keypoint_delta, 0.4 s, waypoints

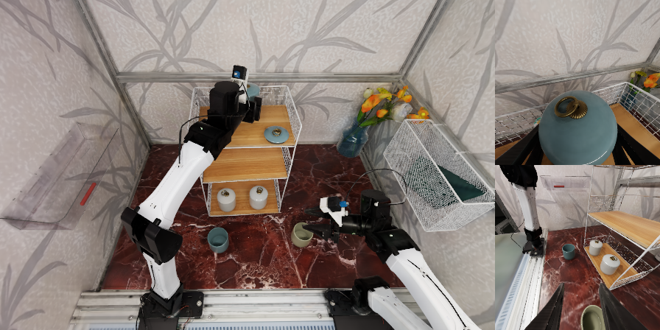R 187 634 308, -93 27 25, 26 0 97, 48. L -2 408 604, 30 17 94, 95 0 -30, 78. Camera 880, 0 77 63, 100 -1 0

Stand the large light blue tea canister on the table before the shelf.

R496502501501499501500500501 L492469474484501505513501494
